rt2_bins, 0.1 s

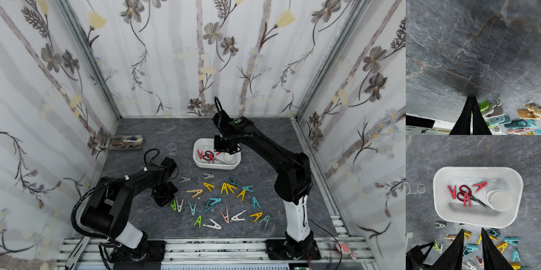R 389 -37 153, 26 14 -95, -2 -99 -15, 29. L 193 206 14, -13 -12 -98, 65 -76 0, 3. Camera -127 56 891, 64 -1 -77, -1 -100 0

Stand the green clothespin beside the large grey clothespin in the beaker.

0 124 118 129 128 128 124 174 128 128 128 128 128 128 255
